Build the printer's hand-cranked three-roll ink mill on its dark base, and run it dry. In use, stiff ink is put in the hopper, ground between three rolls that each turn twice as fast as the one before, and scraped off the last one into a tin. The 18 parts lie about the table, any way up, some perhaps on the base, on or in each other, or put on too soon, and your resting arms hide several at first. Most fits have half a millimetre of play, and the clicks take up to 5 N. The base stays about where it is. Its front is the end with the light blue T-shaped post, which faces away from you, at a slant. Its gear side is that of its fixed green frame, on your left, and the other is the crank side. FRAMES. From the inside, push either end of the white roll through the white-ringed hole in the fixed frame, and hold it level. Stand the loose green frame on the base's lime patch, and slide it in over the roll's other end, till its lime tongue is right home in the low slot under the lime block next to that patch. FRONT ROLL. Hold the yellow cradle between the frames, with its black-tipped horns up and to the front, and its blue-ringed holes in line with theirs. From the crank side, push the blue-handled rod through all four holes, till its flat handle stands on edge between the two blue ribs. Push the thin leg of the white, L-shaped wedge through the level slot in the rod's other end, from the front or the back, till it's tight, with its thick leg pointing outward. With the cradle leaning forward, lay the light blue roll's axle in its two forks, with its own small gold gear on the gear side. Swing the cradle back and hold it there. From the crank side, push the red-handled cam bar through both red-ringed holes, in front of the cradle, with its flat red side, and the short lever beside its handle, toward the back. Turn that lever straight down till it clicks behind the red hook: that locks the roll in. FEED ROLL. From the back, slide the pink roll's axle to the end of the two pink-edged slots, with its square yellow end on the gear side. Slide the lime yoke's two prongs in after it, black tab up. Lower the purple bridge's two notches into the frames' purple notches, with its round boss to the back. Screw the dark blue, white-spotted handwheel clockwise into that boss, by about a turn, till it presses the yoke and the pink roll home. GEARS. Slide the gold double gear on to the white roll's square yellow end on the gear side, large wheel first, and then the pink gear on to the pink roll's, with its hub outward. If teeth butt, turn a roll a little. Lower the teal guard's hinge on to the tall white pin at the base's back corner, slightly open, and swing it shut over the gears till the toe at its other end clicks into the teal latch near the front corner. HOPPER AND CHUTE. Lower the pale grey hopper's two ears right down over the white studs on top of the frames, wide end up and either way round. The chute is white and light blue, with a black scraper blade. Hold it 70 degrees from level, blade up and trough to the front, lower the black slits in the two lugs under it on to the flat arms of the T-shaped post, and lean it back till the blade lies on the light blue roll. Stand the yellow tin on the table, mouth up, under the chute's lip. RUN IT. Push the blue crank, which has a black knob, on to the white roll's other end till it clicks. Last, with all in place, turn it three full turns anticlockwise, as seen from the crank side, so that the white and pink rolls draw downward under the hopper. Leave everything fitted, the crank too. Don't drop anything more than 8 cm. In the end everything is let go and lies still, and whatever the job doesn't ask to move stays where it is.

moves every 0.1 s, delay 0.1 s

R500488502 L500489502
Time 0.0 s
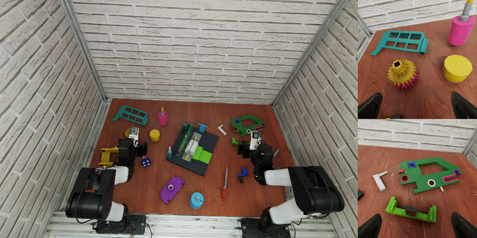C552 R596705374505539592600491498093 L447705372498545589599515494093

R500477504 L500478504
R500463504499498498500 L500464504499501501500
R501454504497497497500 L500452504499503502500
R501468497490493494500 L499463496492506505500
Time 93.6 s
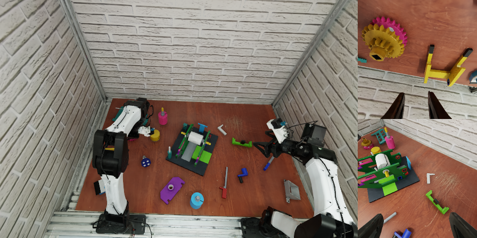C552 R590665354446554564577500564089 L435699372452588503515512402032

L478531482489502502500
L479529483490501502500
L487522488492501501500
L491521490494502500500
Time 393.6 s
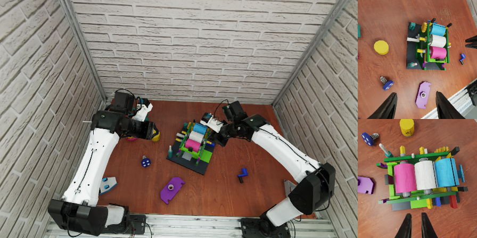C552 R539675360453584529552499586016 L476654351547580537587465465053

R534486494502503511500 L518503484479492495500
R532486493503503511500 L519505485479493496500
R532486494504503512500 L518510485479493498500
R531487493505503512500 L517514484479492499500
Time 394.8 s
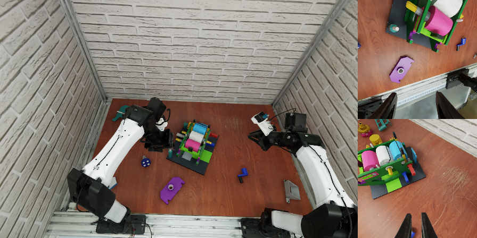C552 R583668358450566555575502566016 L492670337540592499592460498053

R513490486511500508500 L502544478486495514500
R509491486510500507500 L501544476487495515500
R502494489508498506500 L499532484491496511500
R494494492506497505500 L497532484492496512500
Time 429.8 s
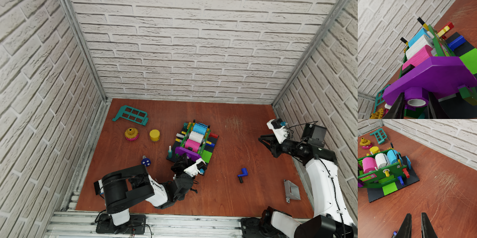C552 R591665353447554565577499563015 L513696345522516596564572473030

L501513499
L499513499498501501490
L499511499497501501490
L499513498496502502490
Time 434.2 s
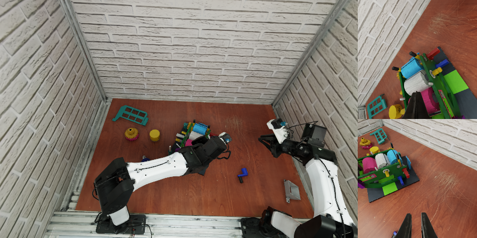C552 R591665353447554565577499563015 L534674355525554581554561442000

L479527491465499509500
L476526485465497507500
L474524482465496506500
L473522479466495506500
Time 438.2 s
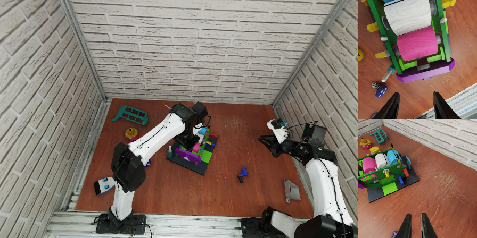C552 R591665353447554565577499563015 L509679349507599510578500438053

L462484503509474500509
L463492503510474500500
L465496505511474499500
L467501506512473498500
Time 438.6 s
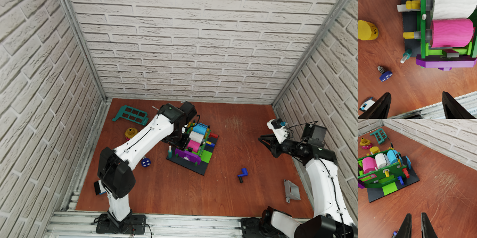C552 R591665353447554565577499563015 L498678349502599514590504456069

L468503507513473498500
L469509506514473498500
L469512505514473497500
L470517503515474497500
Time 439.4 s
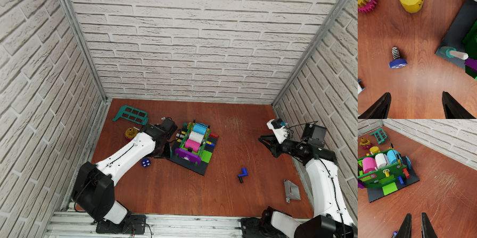C552 R591665353447554565577499563015 L477693344491597524599508507069

L479517501514482497500
L478518502514483498500
L481518504514484498500
L482516505513486498500
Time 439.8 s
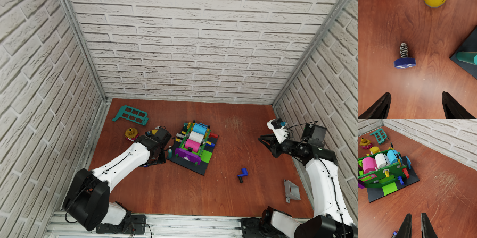C552 R591665353447554565577499563015 L470702341488595528597506523069

L485512507512488498500
L490504509512491498500
L493502511510494499500
L495502512509496499500
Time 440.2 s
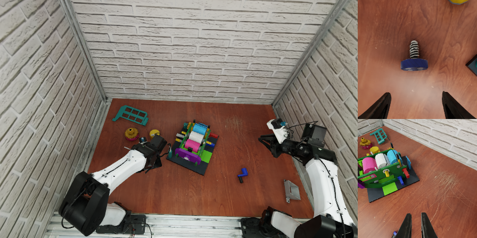C552 R591665353447554565577499563015 L466709339485594531594504533069

L495503512508497500500
L495504510507497500500
L495504509506498501500
L495505509505498501500
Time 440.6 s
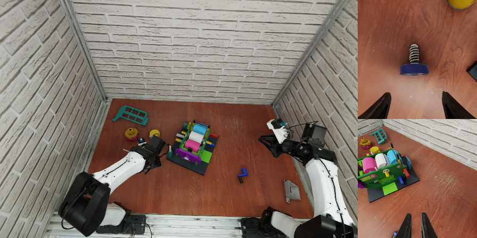C552 R591665353447554565577499563015 L465711341486593534593501536069

L494505508505498502500
L495505508504498502500
L495502507504499502500
L496500506504499502500
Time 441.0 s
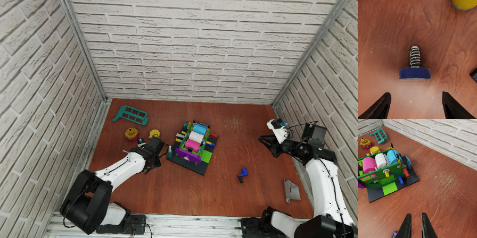C552 R591665353447554565577499563015 L464714342486593534593500537069

L496498505504500502500
L496498504504500502500
L496498504504500502500
L496497504503500502500
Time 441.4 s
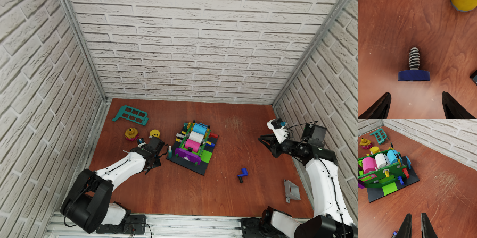C552 R591665353447554565577499563015 L464714342486593535593500537069

L497496504503500502500
L498496503
L499496503
L500497501
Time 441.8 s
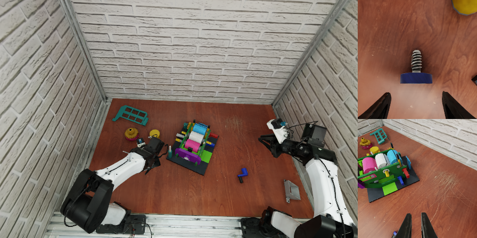C552 R591665353447554565577499563015 L463714343484592536592501538069

L501498500
hold
hold
hold
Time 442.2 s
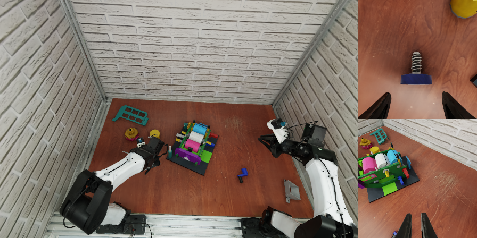C552 R591665353447554565577499563015 L463713343484591538592500538069

hold
L498510504
L496520509500499499500
L495525510
L496525510
L500518510
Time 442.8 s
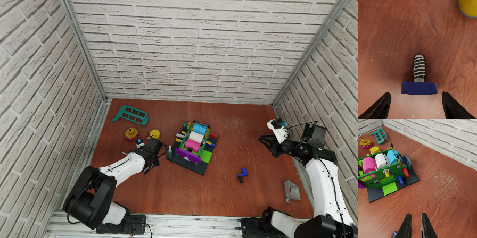C552 R591665353447554565577499563015 L461718345483591537592501539069

L502514510500501497500
L503510506500501497500
L503508503
L503506500
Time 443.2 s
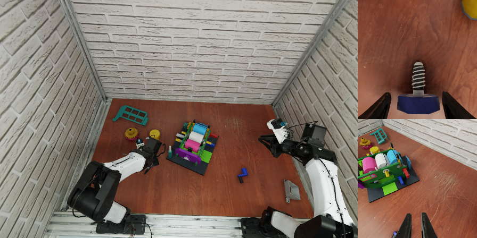C552 R591665353447554565577499563015 L461721347484591539592500539069

L503506500
L502506499498500498500
L502506498497500498500
L501506498
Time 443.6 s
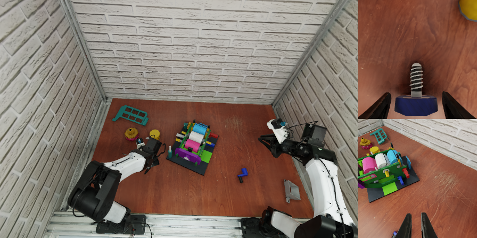C552 R591665353447554565577499563015 L461721348485591539592499539069

L501504498
L501502499
hold
L500500500500500500466
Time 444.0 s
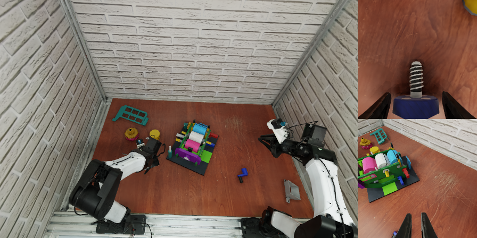C552 R591665353447554565577499563015 L462722347486592537592499539069

L500500500500500500466
L500500500500500501482
L500500500500500501489
L500500500500500501489
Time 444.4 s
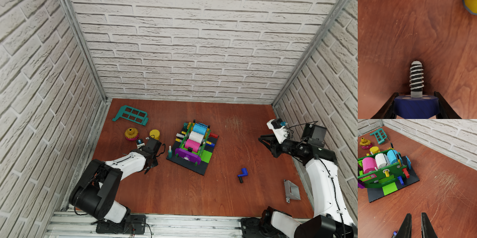C552 R591665353447554565577499563015 L462722347486592537592499538047

L500500500500500501489
L499496500
L499492500
L499481500
L499472500
L500473502
L500479503
L499488501
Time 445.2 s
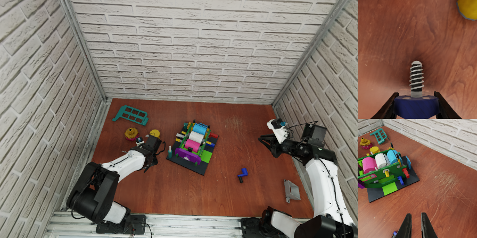C552 R591665353447554565577499563015 L462718347485592536592500538048

L499491501
L500490503
L501490504503500499490
L501490504503500499490
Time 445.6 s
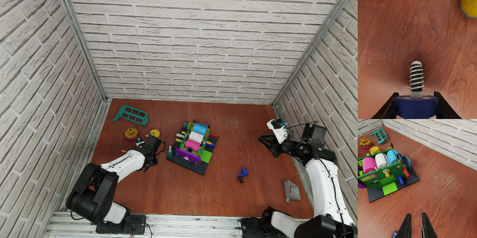C552 R591665353447554565577499563015 L461718346485593535592501538048

L501492504
L501496503
hold
hold
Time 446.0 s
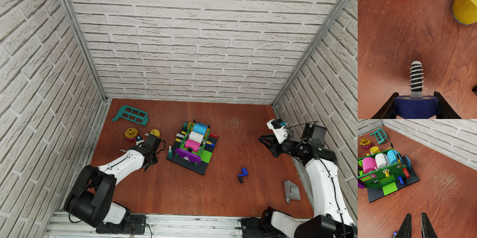C552 R591665353447554565577499563015 L462715347486592537592499538048

hold
L504489506
L508478513
L522463516501501494490
L532458512501502490490
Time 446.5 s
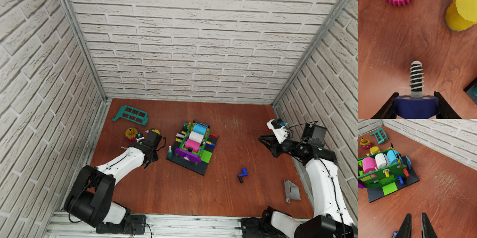C552 R591665353447554565577499563015 L463712349486591538592498538048

L542461498498504484490
L548463488496505479490
L549462480496505475490
L550460476496506473490
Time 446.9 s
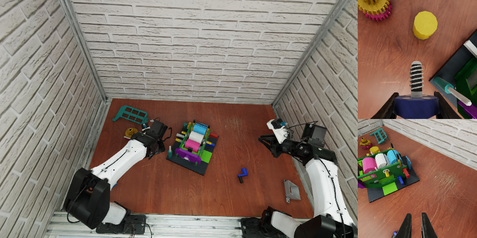C552 R591665353447554565577499563015 L475695354501590543593483534048

L550459472495507473490
L549458471494508473490
L548460469494508473490
L546461467495509472490
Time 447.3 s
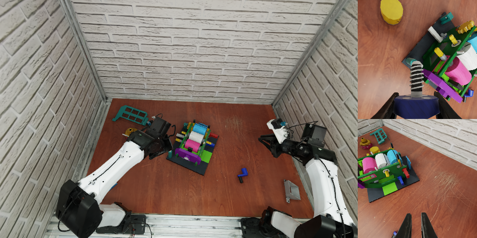C552 R591665353447554565577499563015 L489681348526587541588461527048

L544466466496510473490
L543469468498511473490
L542478473501512474490
L541488477504513474490
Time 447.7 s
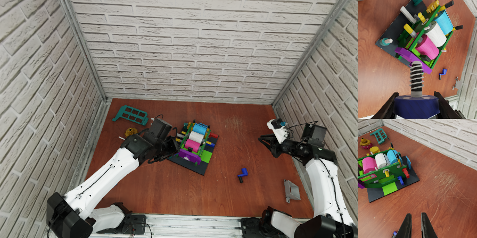C552 R591665353447554565577499563015 L500671338549579538579442520048

L536504483508512476490
L534511489511511477490
L528516494515509478490
L525515498518508478490
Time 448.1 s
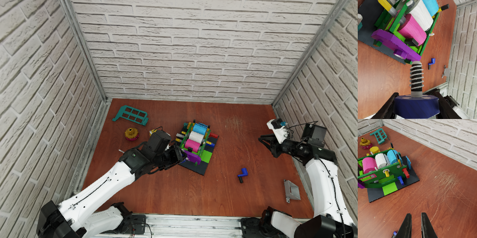C552 R591665353447554565577499563015 L507676332565568536570429509048

L519514498520506479490
L516511497521506479490
L512509495521506480490
L508509495521505481490
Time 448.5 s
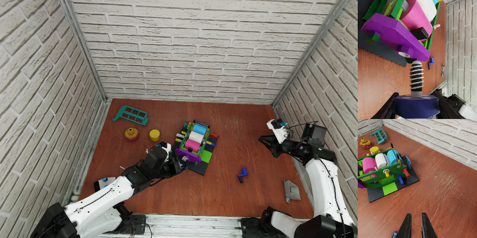C552 R591665353447554565577499563015 L508689329573555540561421498048

L506506497518505483490
L506502498516505486490
L506498500514505488490
L506494499511505490490
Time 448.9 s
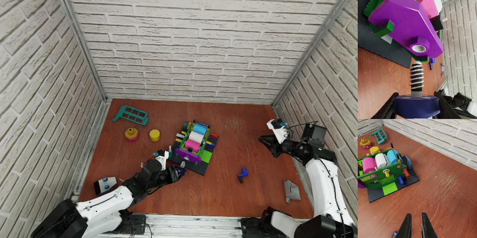C552 R591665353447554565577499563015 L507699327578544544554416489048

L505495500509505491490
L503496501507504493490
L502500500506504494490
L502499498505504495490
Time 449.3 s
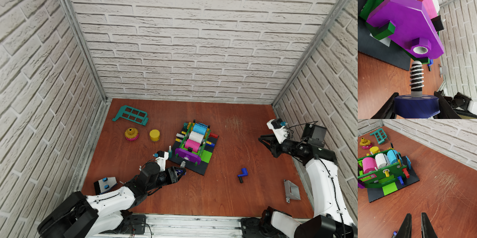C552 R591665353447554565577499563015 L508701328580539546550415485048

L504496500505504495490
L506494502505504496490
L506494504504504496490
L507493505504504496490
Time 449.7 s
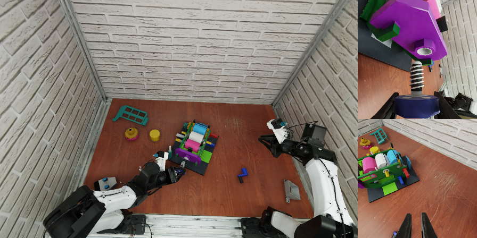C552 R591665353447554565577499563015 L508702329580538546550415484048

L507489504505504496490
L507487502505504495490
L507486501505504495490
L506487500505504495490
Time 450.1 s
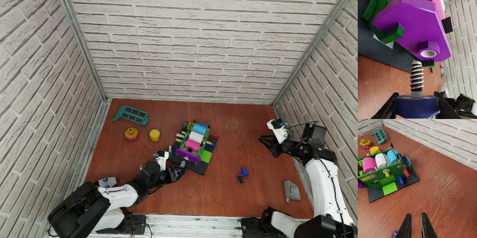C552 R591665353447554565577499563015 L508703330580539546550415484048

L505488500504504496490
L505489500504504496490
L505490500504503496490
L504493500503502497490
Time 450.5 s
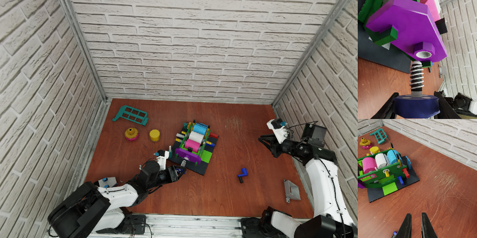C552 R591665353447554565577499563015 L508702330581537545548414483048

L502496500
hold
hold
hold
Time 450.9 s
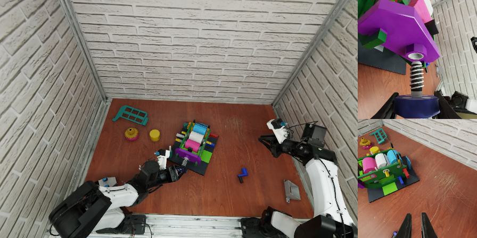C552 R591665353447554565577499563015 L509700330583533544545413479048

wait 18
L501500501
L501500503500501500490
L502500505499502499490
L502500507
L504497508500503498490
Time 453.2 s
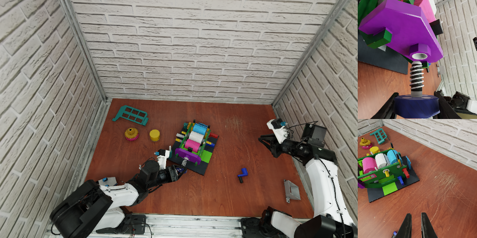C552 R591665353447554565577499563015 L509701330583535544546413481047

L505493508501503497490
L505491506502503497490
L505491504503503497490
L505491502503502498490
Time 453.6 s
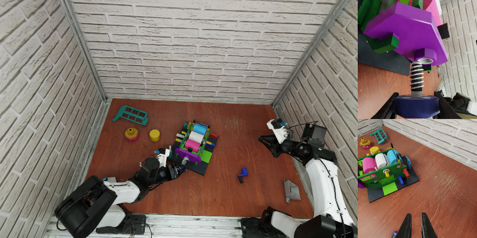C552 R591665353447554565577499563015 L509702332583536543546413483048

L504492503503502498490
L504492503503502498490
L504493503503502498490
L503494502502501498490
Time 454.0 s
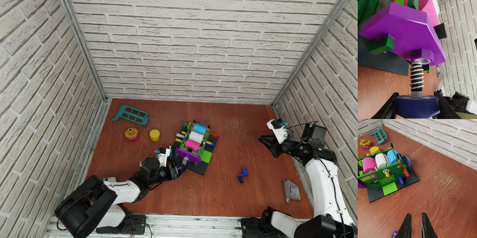C552 R591665353447554565577499563015 L509701332584535542545413482048

L502495502
L501495502
L501495503
L501496503
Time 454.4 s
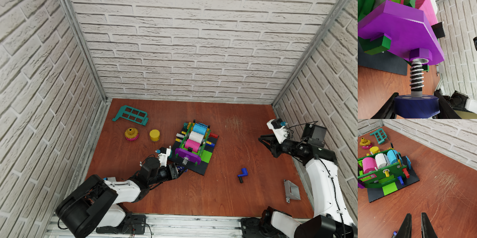C552 R591665353447554565577499563015 L510701332585534541545413481047

L501496503
hold
L498504499
L498504499
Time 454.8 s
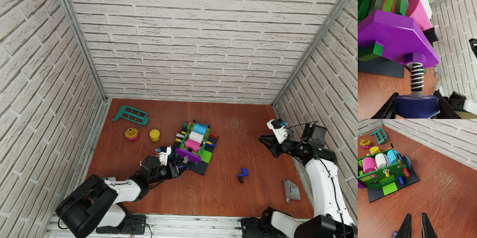C552 R591665353447554565577499563015 L510699333585532542543412479048

L498504499
L499504498
L499503498
L499503498
L499503498
L499503498
L499503498
L499503498
L499503498
L499503498
L499502499
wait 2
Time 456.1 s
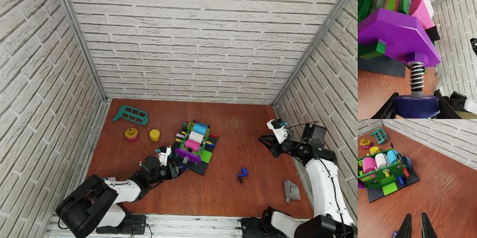C552 R591665353447554565577499563015 L510700333585532542543412480048

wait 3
L500501501501500503490
L501501502502500505490
L501499503503500507490
L503497505505500508490
L503497507506500510490
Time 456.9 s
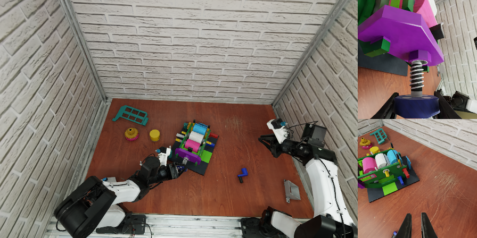C552 R591665353447554565577499563015 L510701333584535542546414480048

L503498507507500511490
L502499508507499512490
L502499507507500512490
L502499506505500509490
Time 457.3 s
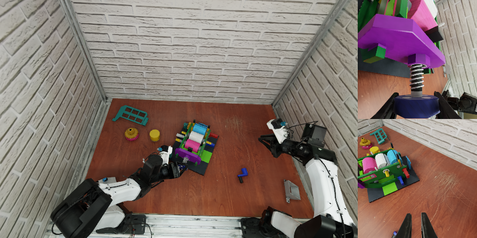C552 R591665353447554565577499563015 L510701334580541543554419476048

L502498505504500506490
L502498505503499504490
L502498505503499503490
L502498505502499503490
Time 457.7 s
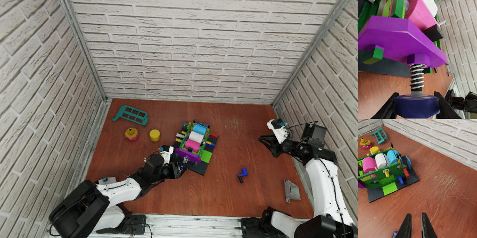C552 R591665353447554565577499563015 L510701334579543543557422474048

L501498506
L501498506
L501498505
L502498505
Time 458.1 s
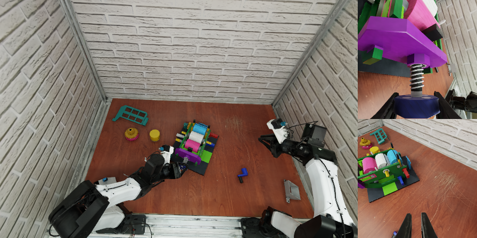C552 R591665353447554565577499563015 L510701334579544543558423473048

L502498505
L501498505
L502498505
L502498505
L501498504
L501497502
L501496503
L501494503
L501494503
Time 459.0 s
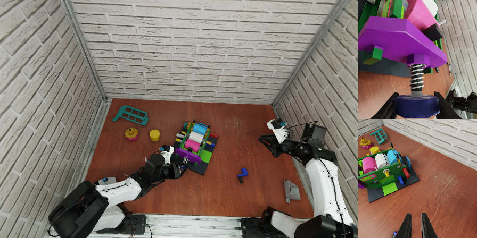C552 R591665353447554565577499563015 L510701334578545544558423473048

L501494502
L501494502
L501494502
L502495502
